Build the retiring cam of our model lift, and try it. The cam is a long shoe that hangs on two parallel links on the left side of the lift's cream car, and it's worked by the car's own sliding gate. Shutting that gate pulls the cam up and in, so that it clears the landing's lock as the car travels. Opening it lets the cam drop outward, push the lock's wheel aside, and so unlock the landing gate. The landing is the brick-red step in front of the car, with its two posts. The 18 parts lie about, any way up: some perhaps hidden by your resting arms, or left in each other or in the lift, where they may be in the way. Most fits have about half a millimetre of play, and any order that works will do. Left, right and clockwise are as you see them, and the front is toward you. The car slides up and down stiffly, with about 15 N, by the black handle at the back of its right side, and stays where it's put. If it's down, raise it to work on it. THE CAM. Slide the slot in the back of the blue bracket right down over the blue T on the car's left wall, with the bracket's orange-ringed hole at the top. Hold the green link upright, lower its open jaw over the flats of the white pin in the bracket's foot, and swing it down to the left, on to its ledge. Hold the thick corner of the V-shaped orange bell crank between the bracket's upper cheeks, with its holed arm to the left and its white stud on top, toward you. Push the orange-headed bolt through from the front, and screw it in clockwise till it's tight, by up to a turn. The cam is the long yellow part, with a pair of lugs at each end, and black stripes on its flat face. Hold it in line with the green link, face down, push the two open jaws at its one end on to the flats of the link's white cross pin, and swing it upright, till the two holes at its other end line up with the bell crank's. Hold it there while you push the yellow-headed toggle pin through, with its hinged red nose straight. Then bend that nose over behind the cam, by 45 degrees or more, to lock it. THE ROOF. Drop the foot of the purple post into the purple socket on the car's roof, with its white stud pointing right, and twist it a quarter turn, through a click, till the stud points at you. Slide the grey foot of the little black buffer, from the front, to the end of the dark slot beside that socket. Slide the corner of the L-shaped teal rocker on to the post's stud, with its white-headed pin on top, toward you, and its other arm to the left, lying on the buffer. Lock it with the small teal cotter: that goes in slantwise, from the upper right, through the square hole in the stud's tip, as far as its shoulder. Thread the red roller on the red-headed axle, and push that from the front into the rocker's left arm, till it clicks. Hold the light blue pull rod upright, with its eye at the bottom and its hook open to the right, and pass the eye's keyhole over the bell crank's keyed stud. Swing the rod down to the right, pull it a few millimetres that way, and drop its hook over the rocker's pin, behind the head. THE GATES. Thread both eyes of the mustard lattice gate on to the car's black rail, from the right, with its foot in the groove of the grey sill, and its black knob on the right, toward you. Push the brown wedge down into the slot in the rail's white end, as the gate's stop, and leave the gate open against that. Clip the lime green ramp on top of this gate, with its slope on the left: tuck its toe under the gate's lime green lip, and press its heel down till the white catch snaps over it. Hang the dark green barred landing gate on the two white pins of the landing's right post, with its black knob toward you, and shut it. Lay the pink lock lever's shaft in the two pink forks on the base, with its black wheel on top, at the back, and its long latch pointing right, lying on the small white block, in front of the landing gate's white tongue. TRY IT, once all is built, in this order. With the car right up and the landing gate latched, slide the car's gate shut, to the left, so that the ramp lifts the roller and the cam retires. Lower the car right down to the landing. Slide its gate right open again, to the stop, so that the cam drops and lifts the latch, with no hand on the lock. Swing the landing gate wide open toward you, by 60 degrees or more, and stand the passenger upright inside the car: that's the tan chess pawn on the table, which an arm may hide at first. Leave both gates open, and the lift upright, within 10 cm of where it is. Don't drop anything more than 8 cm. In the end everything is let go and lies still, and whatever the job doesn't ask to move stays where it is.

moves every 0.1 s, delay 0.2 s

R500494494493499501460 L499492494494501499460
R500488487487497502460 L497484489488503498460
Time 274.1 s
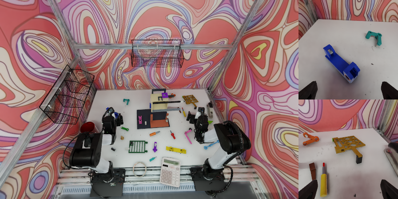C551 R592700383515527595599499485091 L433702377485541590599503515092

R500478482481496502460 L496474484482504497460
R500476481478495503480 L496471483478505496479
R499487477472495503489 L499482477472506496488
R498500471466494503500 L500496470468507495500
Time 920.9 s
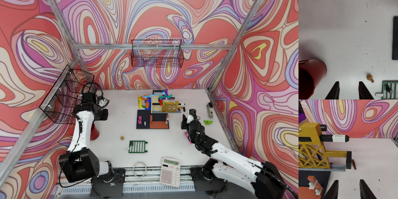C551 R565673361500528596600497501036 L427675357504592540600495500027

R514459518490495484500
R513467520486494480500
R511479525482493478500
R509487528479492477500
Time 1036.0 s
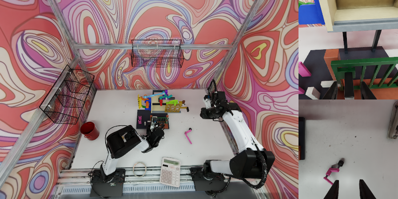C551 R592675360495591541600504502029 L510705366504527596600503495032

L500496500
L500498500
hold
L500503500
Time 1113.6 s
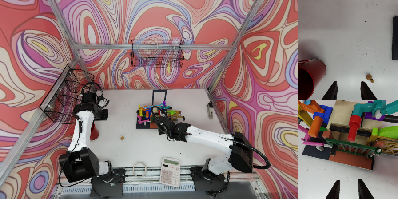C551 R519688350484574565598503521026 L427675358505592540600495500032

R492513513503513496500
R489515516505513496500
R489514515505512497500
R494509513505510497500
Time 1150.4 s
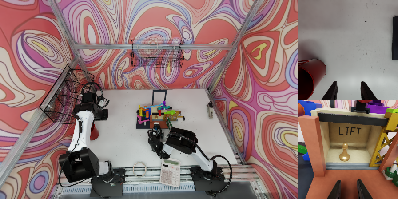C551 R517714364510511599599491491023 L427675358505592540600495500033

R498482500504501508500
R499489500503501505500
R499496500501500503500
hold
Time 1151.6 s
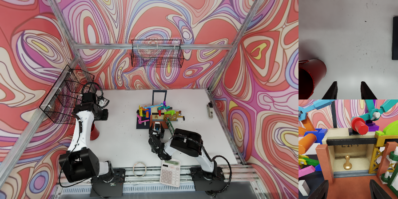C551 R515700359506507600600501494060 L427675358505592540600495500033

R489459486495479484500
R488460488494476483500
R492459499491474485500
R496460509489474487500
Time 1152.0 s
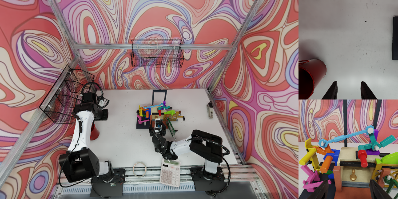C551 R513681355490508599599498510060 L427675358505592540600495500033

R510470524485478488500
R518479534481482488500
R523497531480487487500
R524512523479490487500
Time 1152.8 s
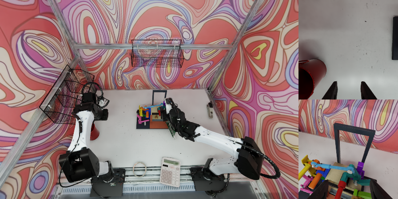C551 R528663370473534590595493531060 L427675358505592540600495500033

R536507511486501493500
R527503509490501495500
R526507504489500495500
R529511502488500493500
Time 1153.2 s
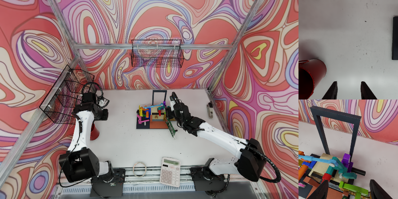C551 R539665374479546586596492527060 L427675358505592540600495500033

R534511503487501493500
R540509502487502493500
R540509498486502493500
R540511495485501493500
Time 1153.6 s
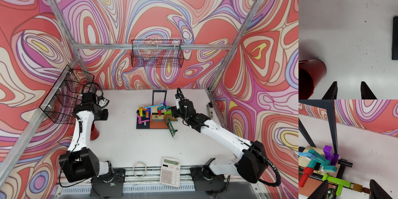C551 R549668375485556581597490524060 L427675358505592540600495500033

R541512492483502494500
R541512490482502496500
R540512487482502497500
R539511484482502499500
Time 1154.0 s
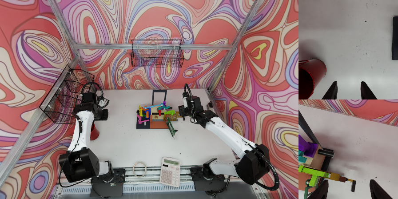C551 R564671374494568573598489519060 L427675358505592540600495500033

R538511480481502500500
R533509480483502502500
R528506479484502504500
R523505479485502505500
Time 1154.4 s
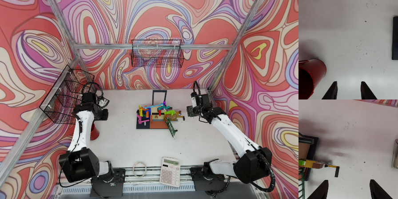C551 R577674371500578563599490513060 L427675358505592540600495500033

R519503481486502505500
R515502483488501505500
R508503488491499504500
R506504489492499504500
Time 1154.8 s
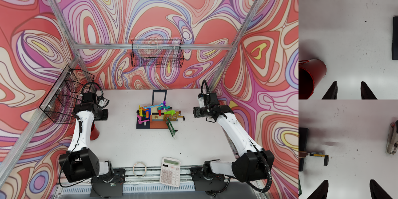C551 R587675366501585552600496505060 L427675358505592540600495500033

R505503490493499504500
R506501491493500505500
R506499492494500504500
R505499493494499504500
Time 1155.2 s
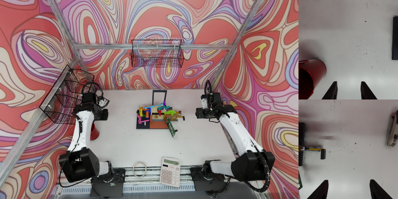C551 R590676363500588548600499503060 L427675358505592540600495500033

R504501493494499504500
R505501493494499504500
R502502495495499504500
R500502497496498503500
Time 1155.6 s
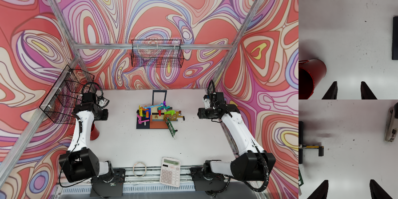C551 R592675361499589545600501500060 L427675358505592540600495500033

R498502498496497503500
R498501499497497502500
R498501500497497502500
R499501500497498502500
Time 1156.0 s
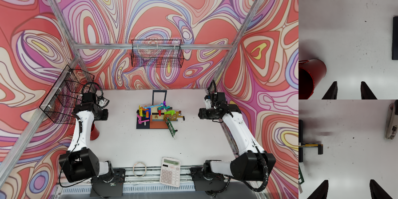C551 R592675360498590544600503500060 L427675358505592540600495500033

R499502500497498501500
R499504500497499501500
R499504499
hold
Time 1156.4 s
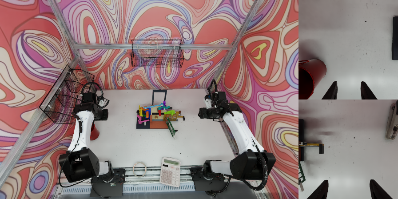C551 R592675360496591542600504501060 L427675358505592540600495500033

hold
hold
hold
hold
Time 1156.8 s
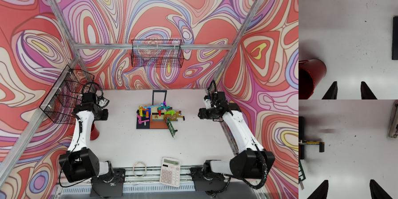C551 R592675360495591541600504502060 L427675358505592540600495500033

hold
hold
hold
hold
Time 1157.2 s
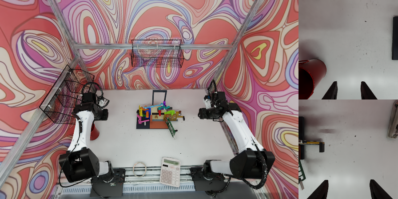C551 R592675360495591541600504502060 L427675358505592540600495500033

hold
hold
hold
hold
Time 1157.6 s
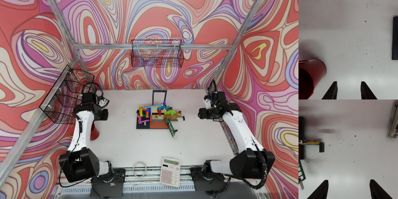C551 R592675360495591541600504502060 L427675358505592540600495500033

hold
hold
hold
hold
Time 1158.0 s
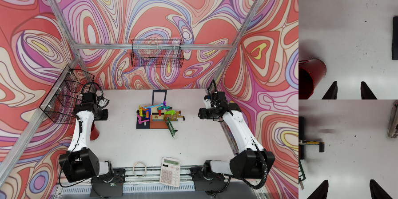C551 R592675360495591541600504502060 L427675358505592540600495500033

done
